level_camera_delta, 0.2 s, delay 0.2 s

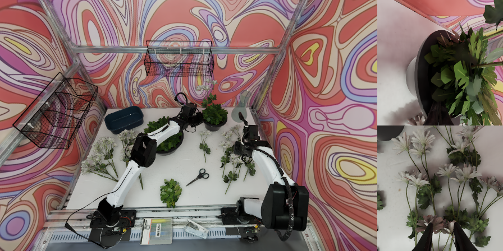R 291 744 447, 6 88 47, 98 3 -19, 23. L 107 756 687, 69 49 54, 63 -76 -12, 3. Camera 857, 1 77 64, 100 -1 0

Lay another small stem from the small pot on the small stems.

R470467569531484497500 L495525493493500505499
